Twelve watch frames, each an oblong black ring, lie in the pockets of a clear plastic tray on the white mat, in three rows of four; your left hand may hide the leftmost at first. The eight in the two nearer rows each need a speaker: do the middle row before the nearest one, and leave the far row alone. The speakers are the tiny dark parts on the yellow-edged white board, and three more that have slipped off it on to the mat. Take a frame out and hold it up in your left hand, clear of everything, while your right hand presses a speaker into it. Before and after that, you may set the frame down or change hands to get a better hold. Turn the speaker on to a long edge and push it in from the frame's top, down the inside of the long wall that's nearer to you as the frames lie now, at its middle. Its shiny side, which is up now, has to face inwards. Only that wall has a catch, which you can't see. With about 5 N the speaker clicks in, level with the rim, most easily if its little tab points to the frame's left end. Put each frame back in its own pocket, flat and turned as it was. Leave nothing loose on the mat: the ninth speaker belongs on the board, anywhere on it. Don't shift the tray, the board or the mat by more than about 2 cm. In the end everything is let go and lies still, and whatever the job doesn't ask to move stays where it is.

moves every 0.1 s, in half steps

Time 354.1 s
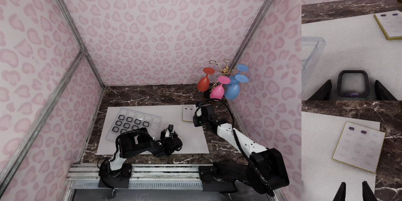C553 R570696358490581558598499518027 L526717346519545587597503477067

L504472499494522509509
L506468499491536514505
L505474497488546519500
L505480497485552524500
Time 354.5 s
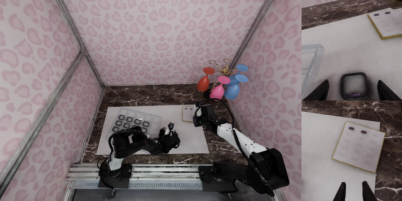C553 R570696358490581558598499518027 L525713347527550582593508464075

L511486492483556526500
L512488487483560526500
L511490483483562526500
L508494482481562528500
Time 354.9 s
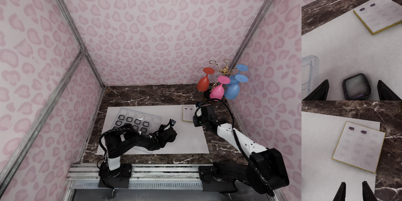C553 R570696358490581558598499518027 L526711348539559570581514443075

L508494482481564528500
L511494483481564526500
L518486488482564522500
L520482490484564520500
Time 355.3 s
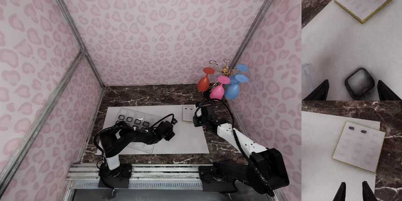C553 R570696358490581558598499518027 L525712348545572553562518423075

L518482488484564520500
L516484487484564520500
L511488483482564520500
L508496480480564523500
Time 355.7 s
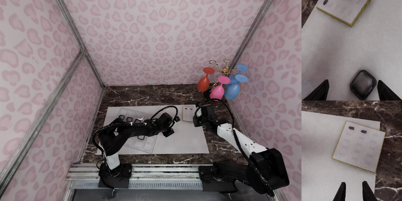C553 R570696358490581558598499518027 L527709351549579537539519410075

L503510477479564525500
L500520471477564527500
L495520466475564526500
L495516464475562526500
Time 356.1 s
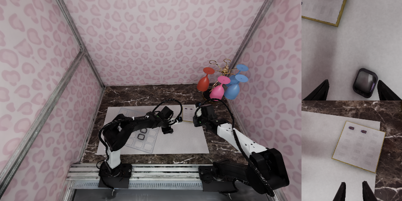C553 R570696358490581558598499518027 L528710352545587518511515402075

L493510465474562524500
L493508465476556521500
L488508464475552519500
L486516462477538515500
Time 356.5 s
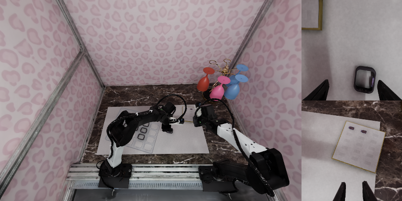C553 R570696358490581558598499518027 L529711351538593503487508401075

L484522462480526510500
L487524466481514506500
L492518473484510503500
L495516477484506501500
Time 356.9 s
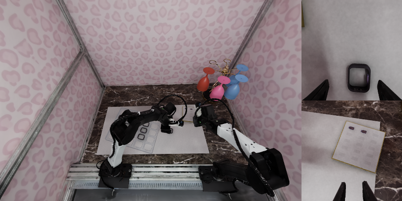C553 R570696358490581558598499518027 L527715349532595497480503402075

L497516478486506501500
L498514480485504499500
L500512482485504499500
L500508482487504499500
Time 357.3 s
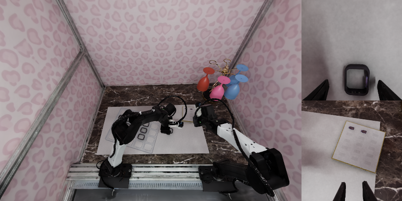C553 R570696358490581558598499518027 L526717348530595495480501402075

L503504483487504497500
L503498485489504496500
L503498485489504496500
L503498485489504496500
L505496487491504496500
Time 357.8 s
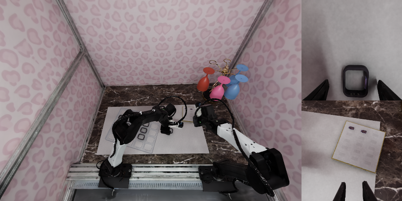C553 R570696358490581558598499518027 L526718348530595493479500402075

L504496489491502496500
L502496491493502497500
L501498496
hold
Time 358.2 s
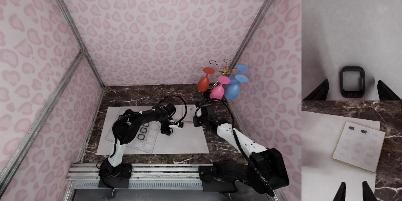C553 R570696358490581558598499518027 L527717346532594490478497403075

hold
hold
hold
hold
L500500500502498500460
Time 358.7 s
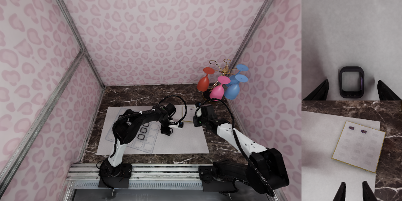C553 R570696358490581558598499518027 L527717346532594489478496403067

L500500500502498500460
L500500500502498500460
L498502500500500500462
L498502498500500500464
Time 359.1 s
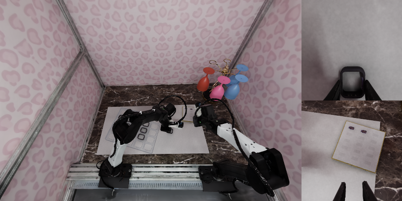C553 R570696358490581558598499518027 L527717346532594489478496403037

L498502498500500500464
L498502498500500500464
L498484498
L498466498
L481438498
L467410499504500499490
L445408501505502497490
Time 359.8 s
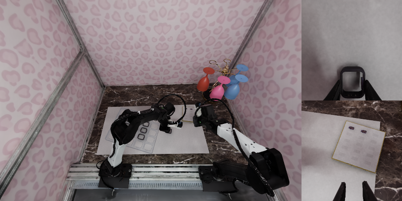C553 R570696358490581558598499518027 L523713346531594489479495402037

L427420501509504494490
L411450494505506497490
L403478486502508502490
L409486486502508500490
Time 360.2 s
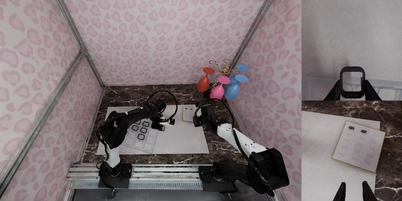C553 R570696358490581558598499518027 L509706346531595491479498402037

L414484487504510497490
L416482489505510497490
L418480491507512494490
L418484489507512494490
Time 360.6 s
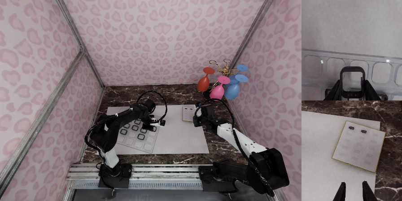C553 R570696358490581558598499518027 L494706345531595492478499402037

L416486487505512495490
L416486487505512495490
L417488485505512495490
L417488483505514497490
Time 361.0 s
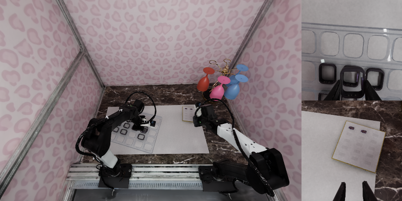C553 R570696358490581558598499518027 L480706345532595495478502403037

L417488483505514497490
L427488483504514497490
L435492481503514495490
L444494479501514496490
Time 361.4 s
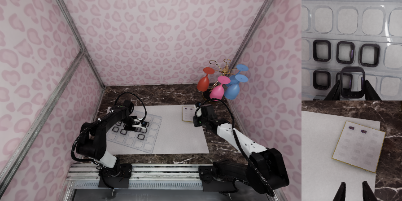C553 R570696358490581558598499518027 L466706345532595496476504403037

L451494480501514496490
L470492482501512496490
L480496482499510496490
L486502482499508496490
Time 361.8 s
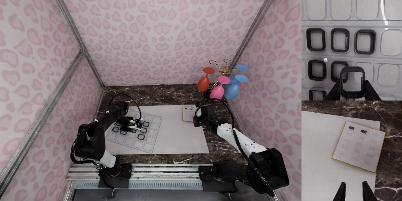C553 R570696358490581558598499518027 L460707344532595496473505404037

L484504483497506496490
L487504484499506496490
L492502489499504496490
L498506490
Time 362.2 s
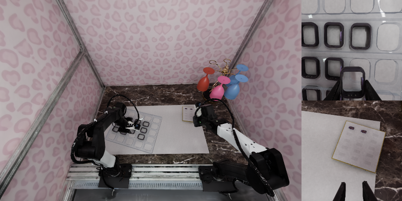C553 R570696358490581558598499518027 L458708343532595495473504404037

L503508493
L505512495
L505510495
L505506497
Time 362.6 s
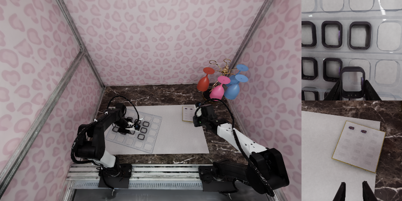C553 R570696358490581558598499518027 L457710343532595496472505404037

L505502497
L505502495
L505500493
L505500493
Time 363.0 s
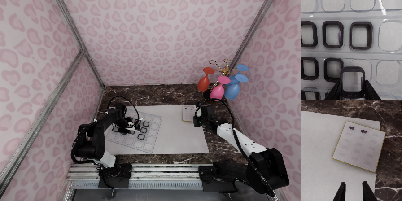C553 R570696358490581558598499518027 L458710343532595497472506404037

L503500493
L503500493
L501502494
L501500494
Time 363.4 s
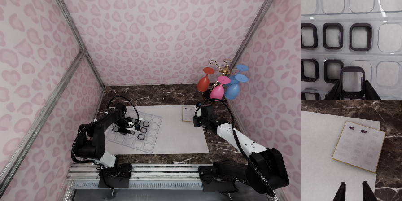C553 R570696358490581558598499518027 L458710343534594496471506404037

L499500494
L499500496
hold
hold
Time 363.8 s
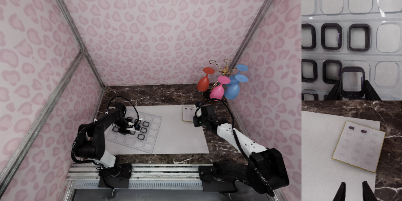C553 R570696358490581558598499518027 L458710342534594495471505404037

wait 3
L500504498498500500490
L499508494496500501490
L499512494494500501490
L499514494494500501490
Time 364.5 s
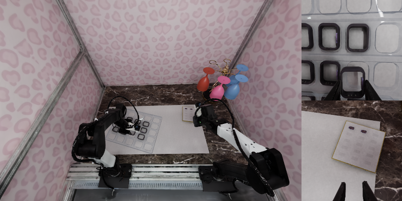C553 R570696358490581558598499518027 L458711342534594493471503404037

L499514494494500501490
L499512494494500501490
L499512496494500501490
L499510496
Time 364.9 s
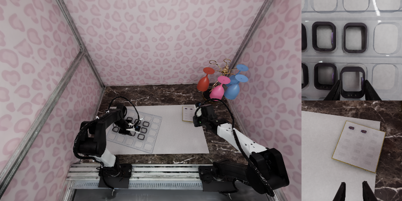C553 R570696358490581558598499518027 L458713341533594490471499404037

L499510496494500501507
L499508496
L499510496494500501500
L499510496
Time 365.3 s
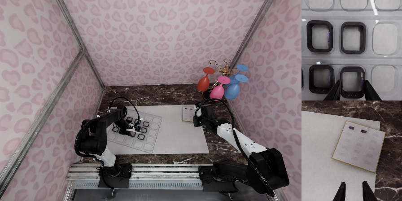C553 R570696358490581558598499518027 L458715340533593487471497404037

L499508496
hold
hold
hold
hold
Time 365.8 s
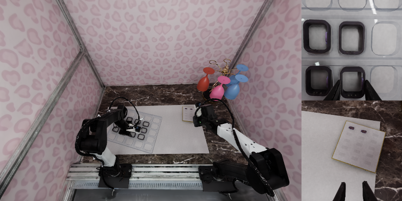C553 R570696358490581558598499518027 L458715339533593486471496404037

L500502500500500500514
L500500502500500500511
L500500502500500500506
hold
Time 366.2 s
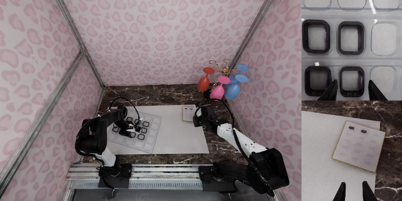C553 R570696358490581558598499518027 L458716339533593486471495404048

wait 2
R495504517508506500500 L499486506504500499500
R493508536516510501500 L500470508508500500500
R488514562525516501500 L521454504508502500500
R485514583531522502500 L543436499510502498500
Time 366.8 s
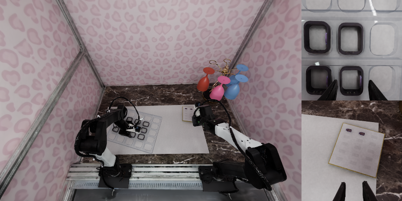C553 R570700362493579561599498514027 L459713339533593487471496404048

R483502583533520503500 L547436498508502498500
R484496591536520505500 L559458490506498499500
R484492597538520504500 L566482484
R481494606540522504500 L578494482504496497500
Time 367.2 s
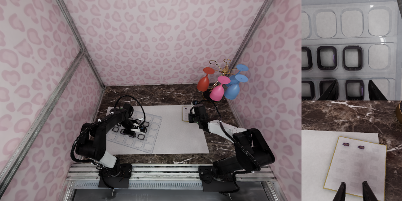C553 R568706373499573568600496505027 L469709337532594487467498406048

R483482583533516503500 L553496491505494497500
R480468592540518506500 L529510502507492496500
R479462596542518505500 L513518512509490496500
R477474597540518506500 L511524512509494496500
